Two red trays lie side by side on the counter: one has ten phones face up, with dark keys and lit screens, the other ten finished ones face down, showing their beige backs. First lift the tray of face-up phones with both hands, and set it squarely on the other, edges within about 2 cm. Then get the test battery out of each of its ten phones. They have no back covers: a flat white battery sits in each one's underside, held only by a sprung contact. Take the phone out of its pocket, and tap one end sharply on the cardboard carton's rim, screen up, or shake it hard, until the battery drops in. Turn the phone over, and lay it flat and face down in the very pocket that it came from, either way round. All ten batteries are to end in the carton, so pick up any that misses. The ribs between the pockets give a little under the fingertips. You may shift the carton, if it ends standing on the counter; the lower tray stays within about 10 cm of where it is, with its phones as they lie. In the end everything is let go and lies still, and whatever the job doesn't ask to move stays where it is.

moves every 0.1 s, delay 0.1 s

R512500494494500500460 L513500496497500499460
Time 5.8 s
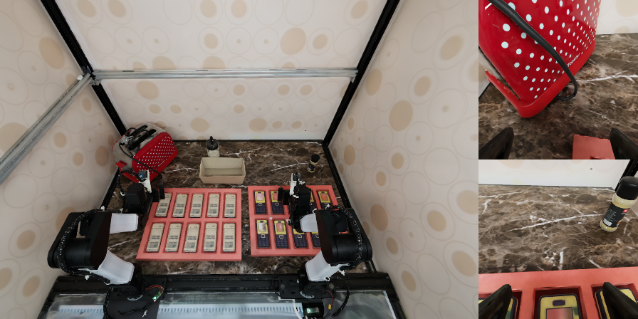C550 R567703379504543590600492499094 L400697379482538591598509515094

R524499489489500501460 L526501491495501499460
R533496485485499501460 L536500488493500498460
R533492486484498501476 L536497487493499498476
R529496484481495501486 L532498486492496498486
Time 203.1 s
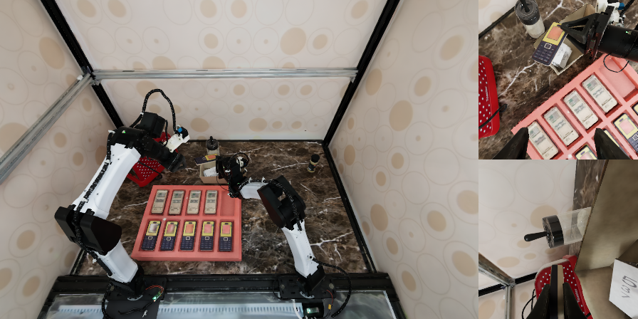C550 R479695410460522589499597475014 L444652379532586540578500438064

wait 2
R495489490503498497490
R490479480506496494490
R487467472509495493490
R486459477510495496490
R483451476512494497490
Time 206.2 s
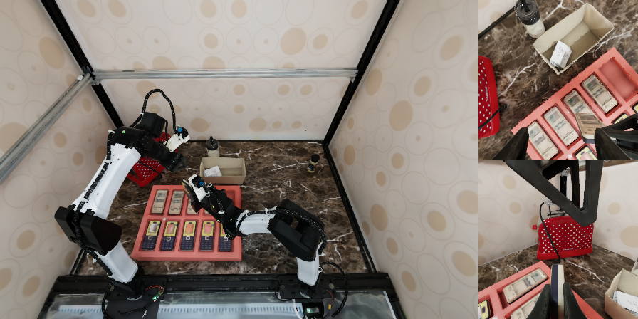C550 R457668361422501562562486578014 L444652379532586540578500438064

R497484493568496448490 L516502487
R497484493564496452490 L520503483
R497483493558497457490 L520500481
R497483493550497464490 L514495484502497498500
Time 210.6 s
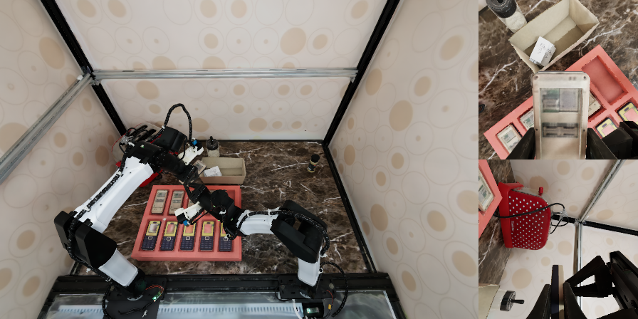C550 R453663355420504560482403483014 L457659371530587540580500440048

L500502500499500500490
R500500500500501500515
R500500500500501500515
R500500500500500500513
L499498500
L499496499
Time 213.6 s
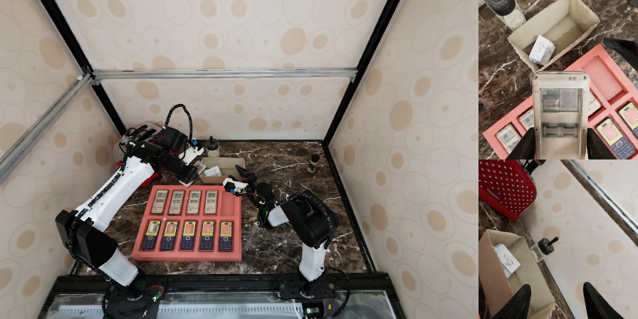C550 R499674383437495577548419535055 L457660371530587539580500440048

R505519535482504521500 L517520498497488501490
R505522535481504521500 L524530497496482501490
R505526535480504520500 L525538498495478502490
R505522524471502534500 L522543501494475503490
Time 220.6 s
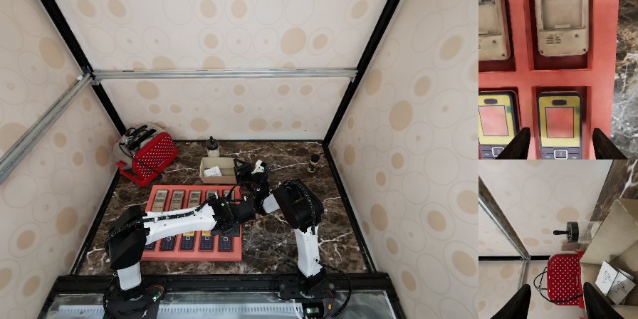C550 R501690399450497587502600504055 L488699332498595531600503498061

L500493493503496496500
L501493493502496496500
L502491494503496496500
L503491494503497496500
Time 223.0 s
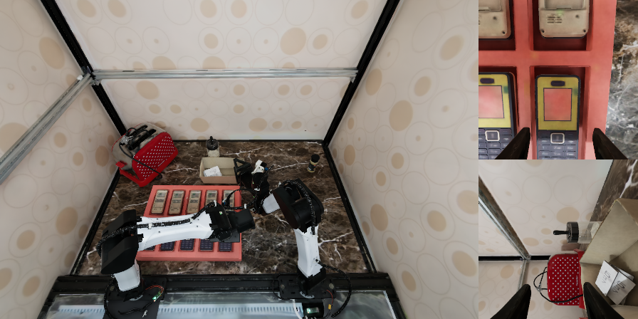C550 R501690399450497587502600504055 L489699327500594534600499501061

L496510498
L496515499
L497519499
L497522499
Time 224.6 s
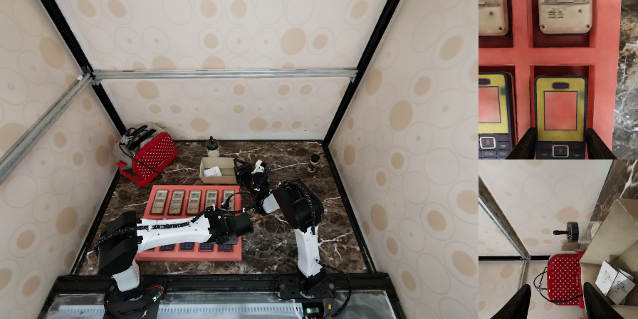C550 R501690399450497587502600504055 L488700327502593537600498500049

L492466506496500502490
L483469513496501503490
L476479520497508504490
L475487523497516504490
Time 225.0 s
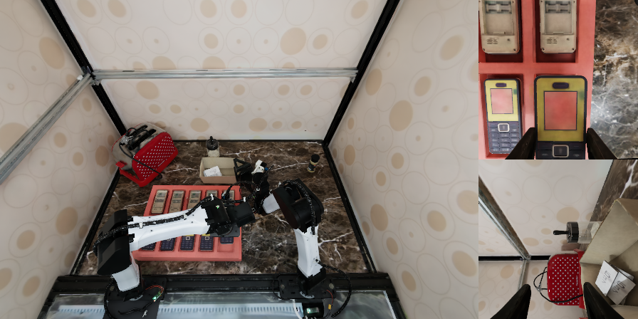C550 R501690399450497587502600504055 L489690331503593536600497501049

L477493525497521503490
L479498527497523503490
L479501529497524503490
L482501531498525501490
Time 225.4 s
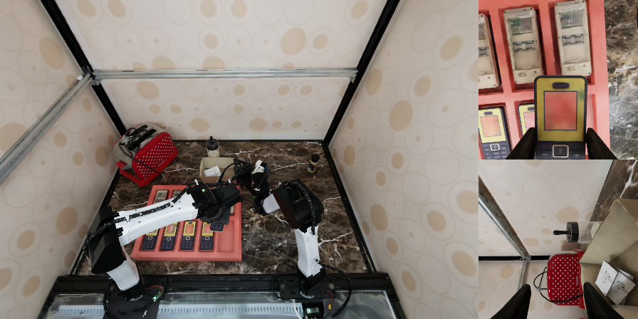C550 R501690399450497587502600504055 L480685341504594535599500488049

L485499531498525500490
L486498531499525499490
L488496532499525498490
L490494534500525497490
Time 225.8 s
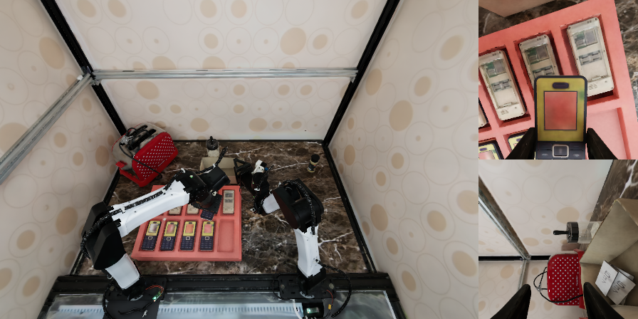C550 R501690399450497587502600504055 L473685352507595532596503471049

R489500492500497500500 L492493536501525497490
R478500485500494500500 L493496537500526497490
R470500480500492500500 L493500537499526498490
R464500476500491500500 L491503536498525499490
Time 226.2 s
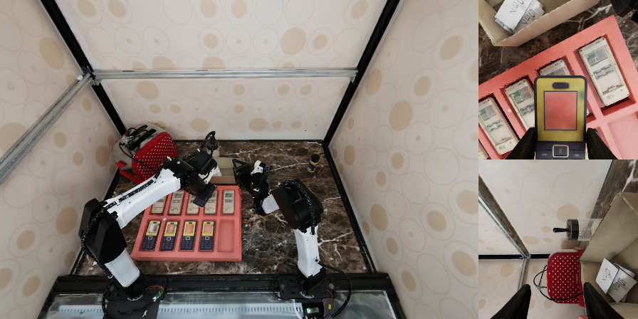C550 R498690397448497585502600504055 L467681364514594531589502454049

R465499476501491501500 L490502534498525499490
R468499477500491500500 L489502531498525499490
R479500484500493500500 L495504520497520498490
R481501485500494500500 L501506508497515498490
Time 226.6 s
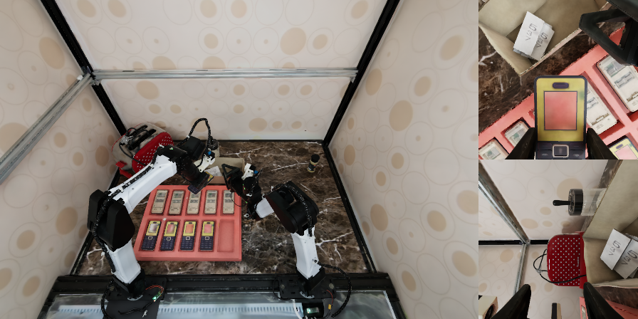C550 R487690390440497580501600505055 L462680377518594529579504439049

R481501485500495500500 L506508499496510498490
R479501483500494500500 L508507497497507497490
R483501487500496500500 L508507499497505497490
R488501490500497500500 L508507500497504497490
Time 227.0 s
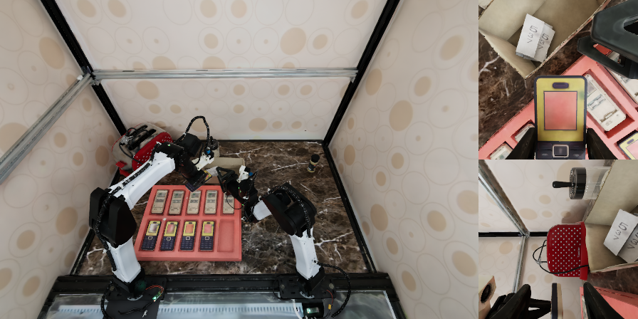C550 R482690386436497576501600505055 L461680378519594527575504434049

R490501492 L507506501498503497490
R490500491500497500500 L504504501499502498490
R489500491500497500500 L503500501
R491500492 L502499501
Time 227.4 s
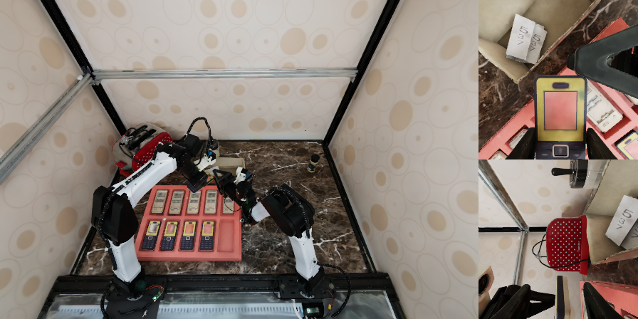C550 R479690384433497575501600505055 L462682377522595524572500431048

R491500492500498500500 L501499502
R491500492500497500500 L500499502
R492500494 L500499502
R495500495
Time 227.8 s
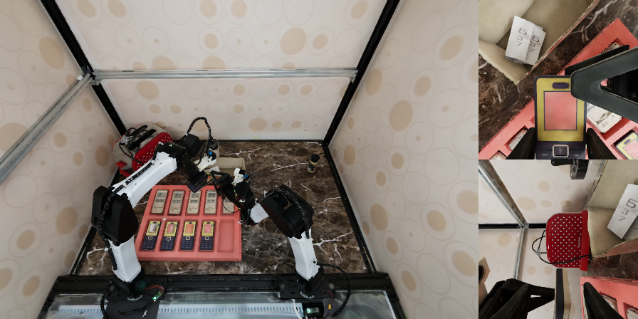C550 R476690382432497573501600505055 L463682377523594524572500431048

R496501497
R497500497
R497500498
R497500498
R497500498
R497500498
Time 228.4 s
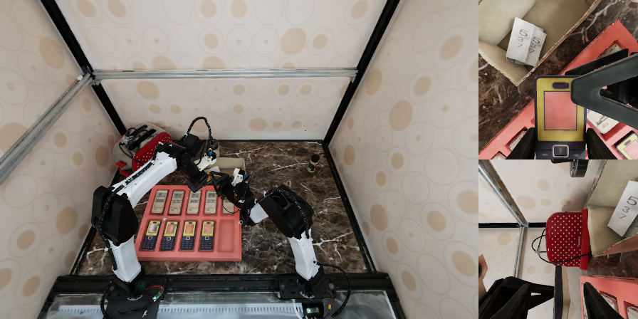C550 R476690381431497573501600505055 L463682378523594524572500431048

R498500499
hold
hold
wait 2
R500501501498500503488
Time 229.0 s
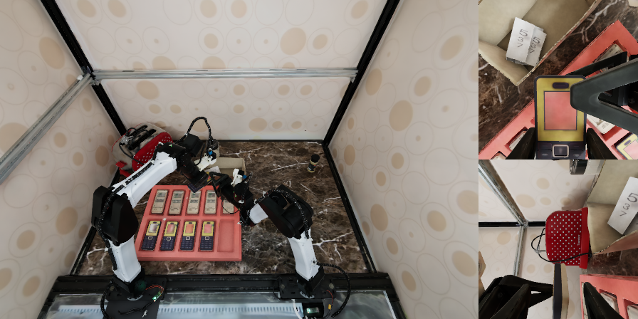C550 R475690381431497572501600505055 L463682378523594524572500431048

R500503503496499505488
R500503503496499505477
R501500503497500504484
R500495502499500503492
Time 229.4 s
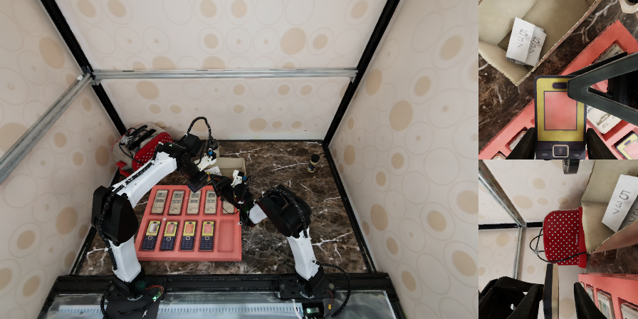C550 R475693381431498572499600501032 L463682378523594524572500431048

R500493502
R501494503
R501493503
R500494502
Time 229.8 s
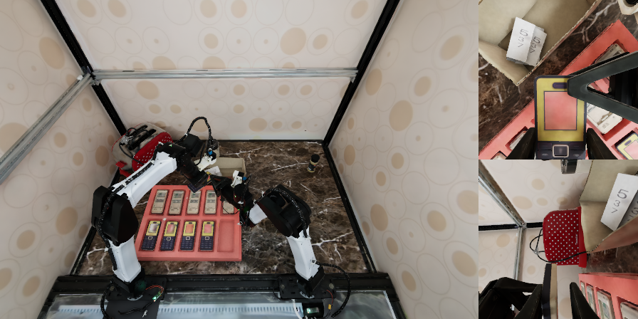C550 R475693381431498572498600501028 L463682378523594524572500431048

R500494501
R500496501501500501472
R500496500501500501472
R501500500500500500487
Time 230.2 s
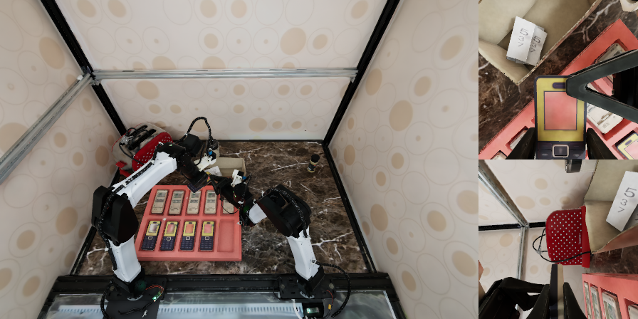C550 R475691381431496572496600501014 L462682378522594524572501431049

R501500500500500500487
R501500500500500500487
L500500500500500500517
L500500500500500500517
L500500500500500500512
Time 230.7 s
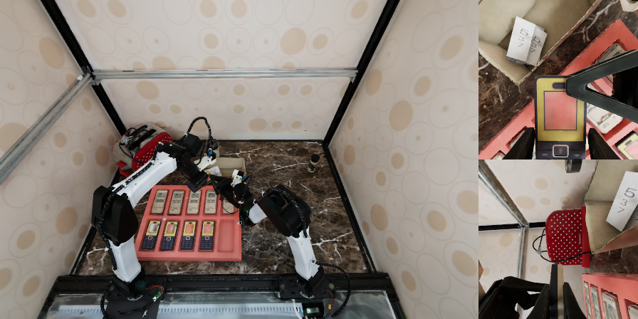C550 R475691381431496572496600501014 L462682378522594524572501431058

hold
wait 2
L500485499
L500470499
L499463499
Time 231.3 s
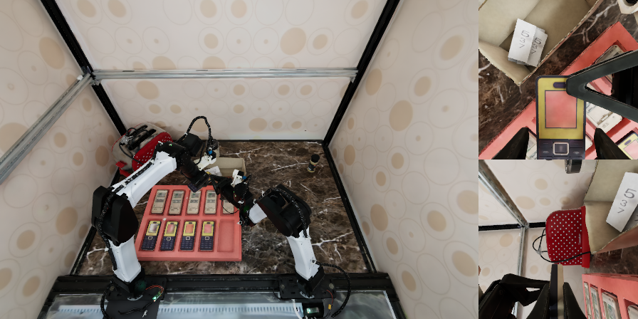C550 R475691381431496572496600501014 L463679378523594526572501431064

L487469496499498499500
L475480492498497498500
L473491490497497499500
R502500511497503499490 L470480492500497496500
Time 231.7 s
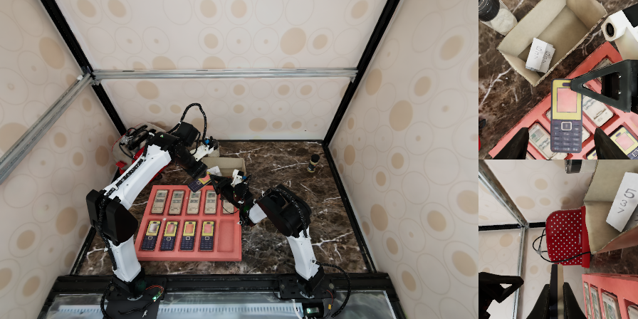C550 R475691381431496572496600501014 L460667380525592531574502433064

R503500522494507499490 L471473493503498495500
R503499524494508499490 L477477493503499495500
R504496530494510499490 L476476494503498495500
R505498532493511498490 L476474494504499494500
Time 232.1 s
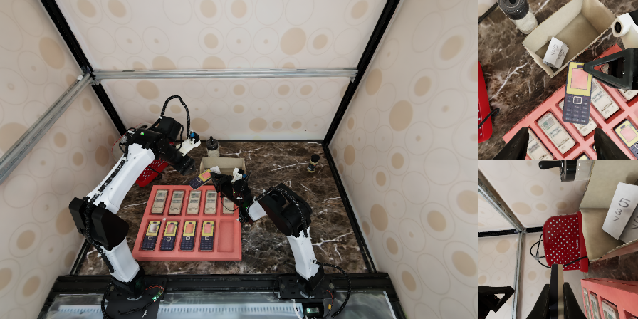C550 R475692385433501575498600497014 L451659381527589537578502437064

R505499529493511498490 L479478494503499495500
R507502533492512498490 L487483494502501496500
R507507536490514497490 L498490494501502497500
R507510538490514497490 L502496494499503498500
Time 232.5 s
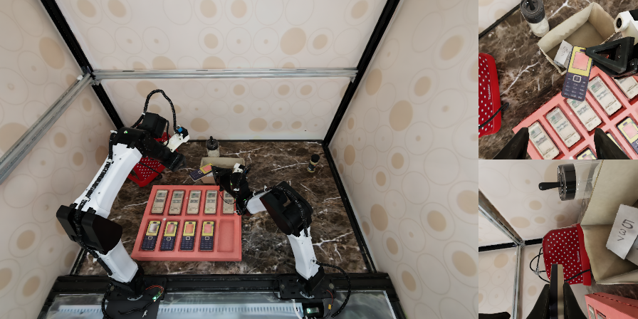C550 R476690393440506580498600491014 L444653381529586542580501440064

R508514536490514497490 L502498494499503499500
R508520529490512496490 L502498495
R507520520491509496490 L502498495
R505516517493508497490 L501498496
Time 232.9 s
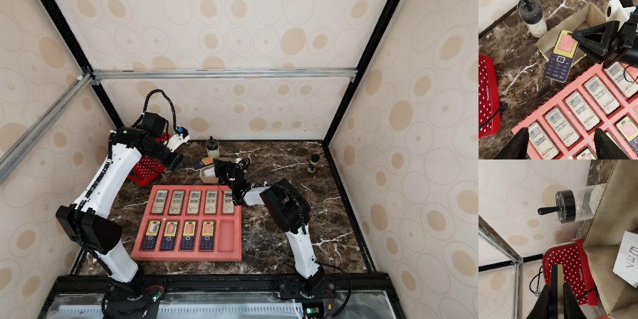C550 R477690402449512585498599484014 L444653380531586541579501439064

R504512516495507497490 L501498497
R503509517496507498490 L500498498
R504508516496507498490 L500497499
R504508515496506498490 L500498500
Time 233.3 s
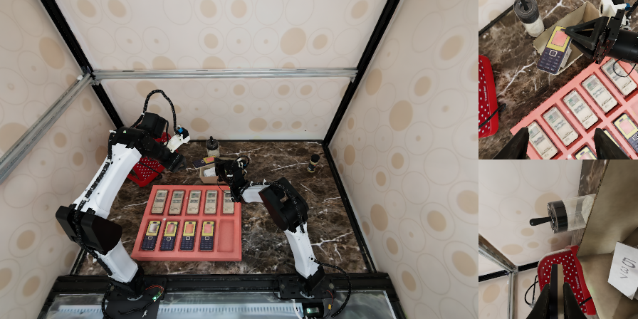C550 R478693405454518587499598480014 L445653379532586540579500438064

R504508514496506498490
R504508514497506498490
R504508512497506499490
R503507509498505499490
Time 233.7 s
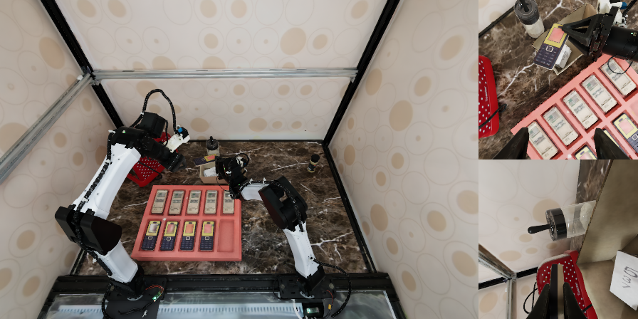C550 R478693408457520588500597477014 L445652379532586540578500438064

R502506507499504499490
R502504506499503499490
R501503506
R501502506510497479490
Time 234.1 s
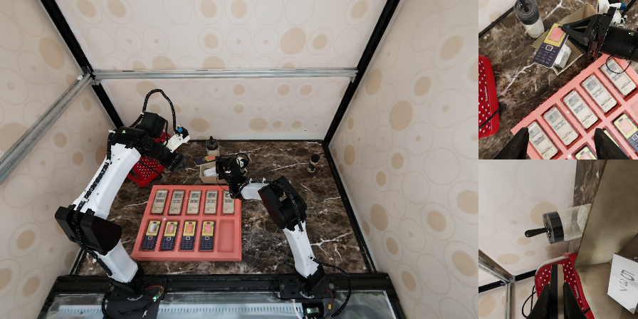C550 R479694409458522588500597476014 L445652379532586540578500438064

R501502505521491458490
R502502503529486440490
R501502502533484431490
R501501502515493468490
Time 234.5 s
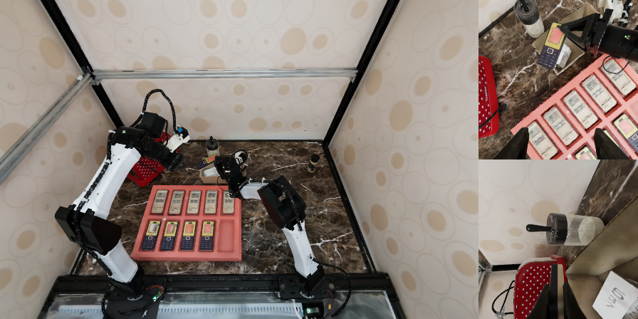C550 R480694410458521588534594494014 L445652379532586540578500438064

R501501502496503507490
R505509501479512537490
R504508501470516555490
R503507500487507524490
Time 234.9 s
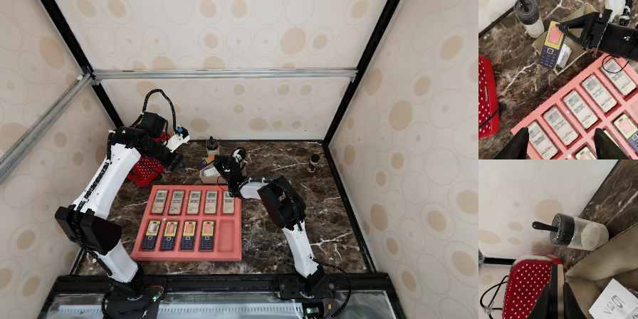C550 R479693411458520589532595494014 L445652379532586540578500438064

R502506500505498487490
R502506500520490456490
R501505500529485439490
R501505500513493472490
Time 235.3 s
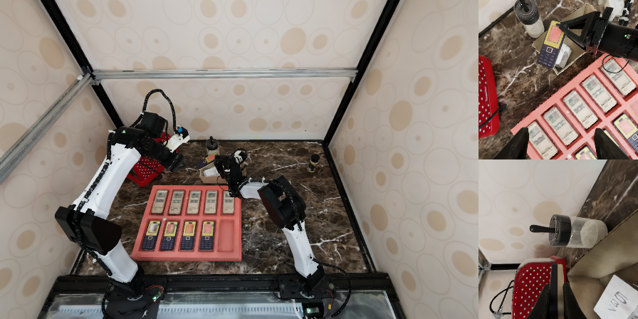C550 R480693411458520589536593496014 L445652379532586540578500438064

R501505500495503509490
R504511500478511538490
R504510500469515556490
R503509499486507524490
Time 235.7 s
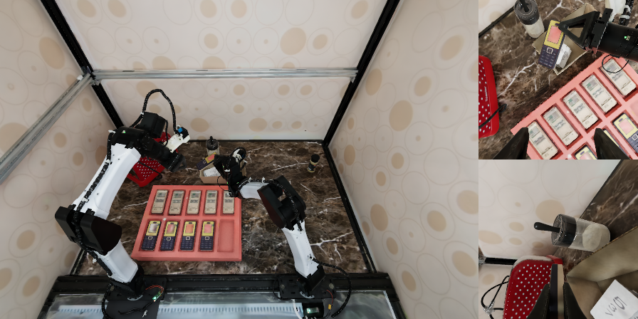C550 R479692411458519589532595495014 L445652379532586540578500438064

R502508499504498487490
R501507499520490455490
R501507499528485438490
R501507499512494471490
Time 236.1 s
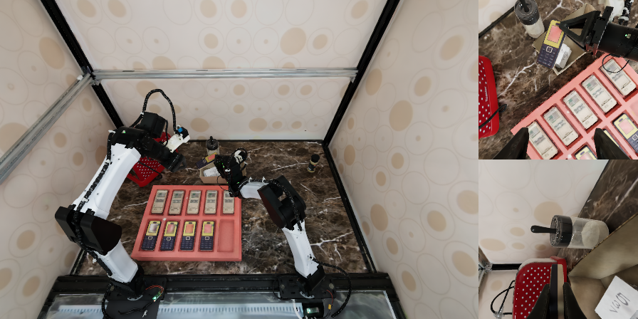C550 R480692411458519589536593497014 L445652379532586540578500438064

R501507499494503509490
R503511499478511538490
R503510499470515556490
R502509499486507524490
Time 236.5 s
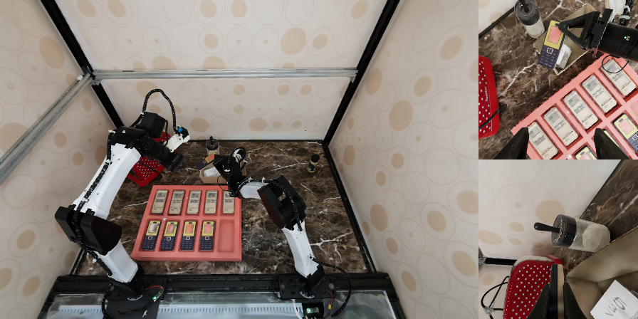C550 R479692411458519589532595495014 L445652379532586540578500438064

R502509499504498487490
R502508499519490455490
R502508499528485438490
R502508499512494471490
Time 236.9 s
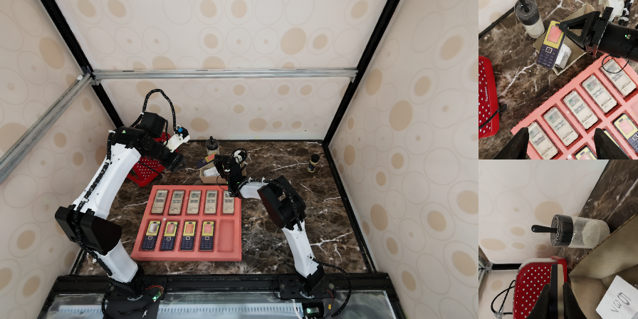C550 R480692411458519589536593497014 L445652379532586540578500438064

R502507499494503509490
R504511499478511538490
R504510499470515556490
R503509499486507524490
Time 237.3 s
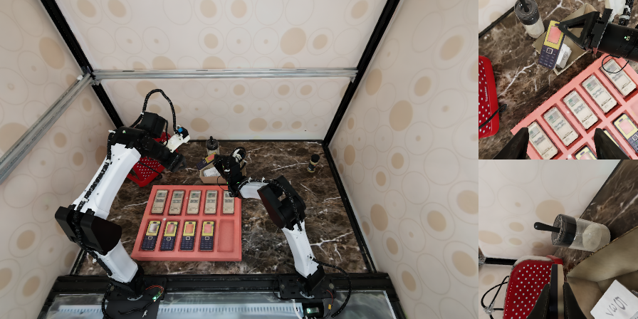C550 R479692411458519589531595495014 L445652379532586540578500438064

R503509499504498487490
R503509499519490455490
R503509499528486438490
R502508499512494471490
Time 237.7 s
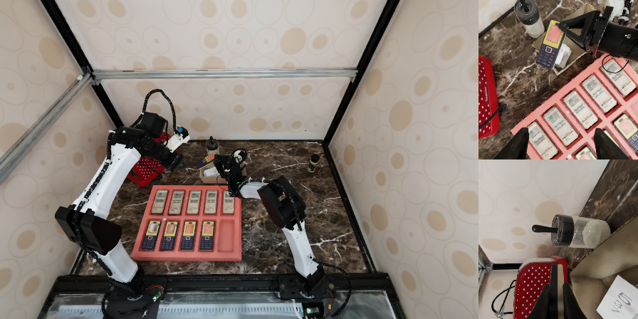C550 R479692411458519589536593497014 L445652379532586540578500438064

R502508499494503508490
R504511499478511538490
R504510499470515556490
R503509499476512545490
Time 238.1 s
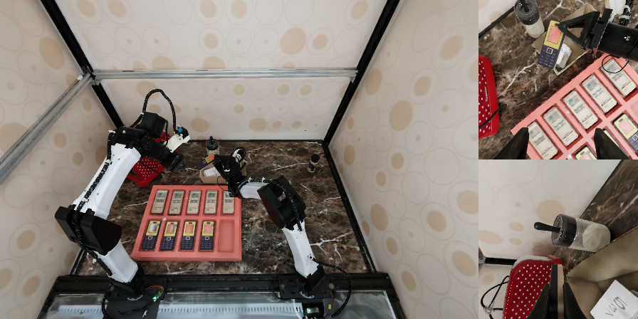C550 R479692411458519589532595495014 L445652379532586540578500438064

R503509499484508529490
R503509499491504514490
R502509499495502506490
R502508498496501502490
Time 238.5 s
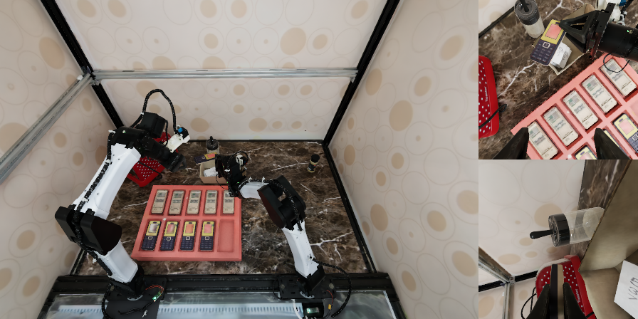C550 R478693411459520589501598479014 L445652379532586540578500438064

R502509498497501501490
R501508498
R501507498
R501506498
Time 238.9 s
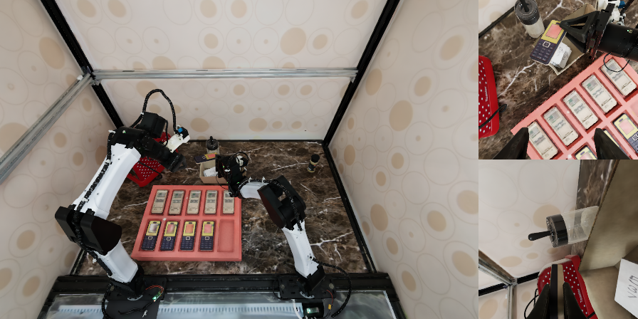C550 R478694410460521589498597476014 L445652379532586540578500438064

R501504499
hold
hold
hold
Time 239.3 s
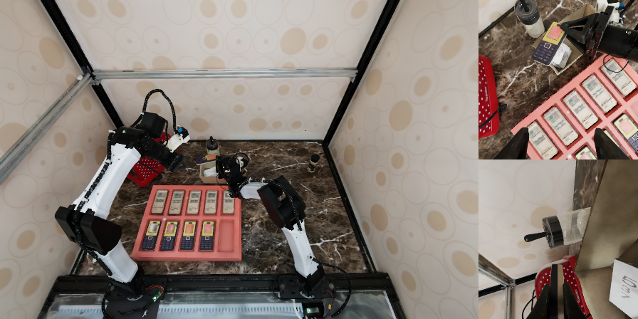C550 R479695410460522589499597475014 L445652379532586540578500438064

hold
R500499500511494478490
R500499500521489458490
R500499500529485441490
R500499500533482432490
R500499500515492469490
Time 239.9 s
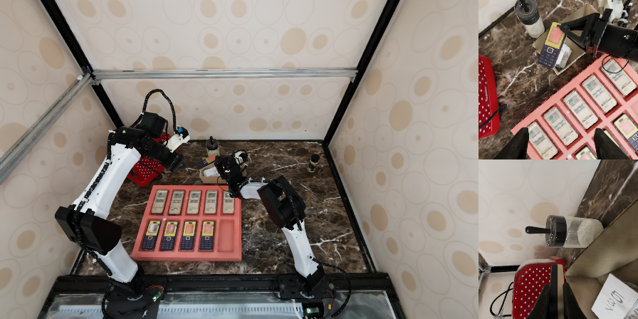C550 R480694411459520589535594495014 L445652379532586540578500438064

R500501500495502507490
R504509500477511537490
R504508500469515555490
R502502501487507525490
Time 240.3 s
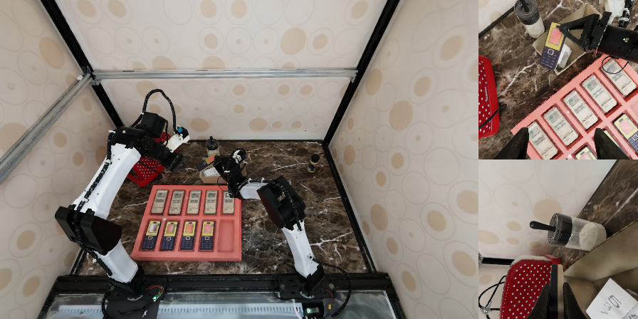C550 R480694411459520589533594494014 L445652379532586540578500438064

R501500501505497488490
R501499501521489457490
R501499501529485441490
R501499501513493474490
